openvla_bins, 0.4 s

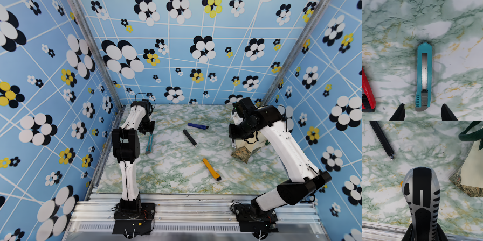R 256 77 728, -12 38 92, 99 1 12, 21. L -213 82 958, 0 64 77, 100 1 -1, 39. Camera 885, 0 -64 -77

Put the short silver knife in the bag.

174 79 129 140 158 209 26 128 128 128 128 128 128 112
